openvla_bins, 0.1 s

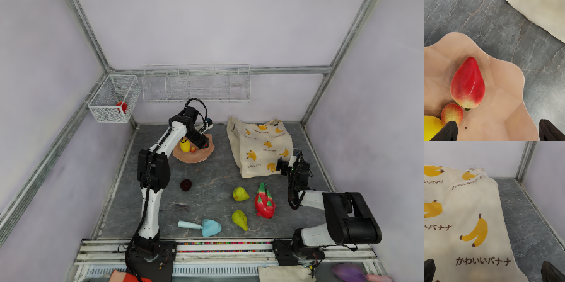R 402 97 906, 26 -51 82, 96 11 -24, 96. L -52 6 966, 38 36 85, 68 52 -52, 72. Camera 882, -1 -64 -77

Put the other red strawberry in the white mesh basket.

128 128 128 128 128 128 253 124 126 130 129 128 128 190
